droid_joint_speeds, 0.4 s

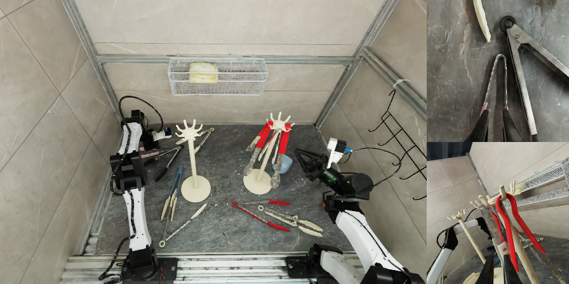R joints -10 56 28 51 -57 46, 290 -216 341, 65 73 22, 74 -53 -42, 12. L joints 11 146 136 -68 20 81, 543 354 59, 27 -29 -92, -93 -33 -16, 16. Camera -115 85 886, 64 -2 -77, -1 -100 1

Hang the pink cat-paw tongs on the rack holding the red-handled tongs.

[0.00, 0.00, 0.00, 0.00, 0.00, 0.00, 0.87, 0.00, -0.02, -0.21, 0.17, 0.00, -0.01, 0.84]
